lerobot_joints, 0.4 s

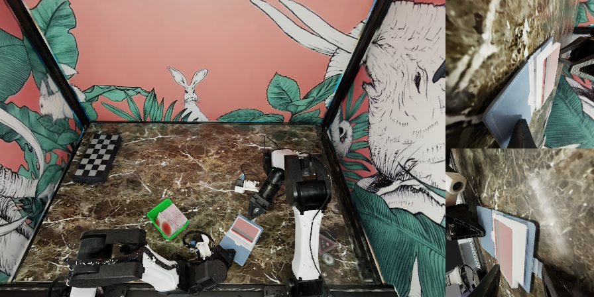R joints 5 127 81 -80 -33 -62, 260 -188 31, -54 49 -68, 59 -35 -73, 44. L joints -83 116 42 37 -33 -113, 133 -114 16, 60 -61 -52, 38 -36 85, 0. Camera -128 -75 881, 63 -1 -77, 0 -100 1
{"right_j1.pos": 5.3, "right_j2.pos": 126.8, "right_j3.pos": 81.2, "right_j4.pos": -80.1, "right_j5.pos": -33.3, "right_j6.pos": -62.0, "right_grip.pos": 47, "left_j1.pos": -82.8, "left_j2.pos": 116.4, "left_j3.pos": 41.8, "left_j4.pos": 37.0, "left_j5.pos": -33.0, "left_j6.pos": -112.6, "left_grip.pos": 0}

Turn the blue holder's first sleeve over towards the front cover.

{"right_j1.pos": 5.8, "right_j2.pos": 127.9, "right_j3.pos": 79.9, "right_j4.pos": -84.5, "right_j5.pos": -35.6, "right_j6.pos": -63.1, "right_grip.pos": 47, "left_j1.pos": -82.7, "left_j2.pos": 116.2, "left_j3.pos": 41.8, "left_j4.pos": 35.4, "left_j5.pos": -32.5, "left_j6.pos": -112.4, "left_grip.pos": 0}
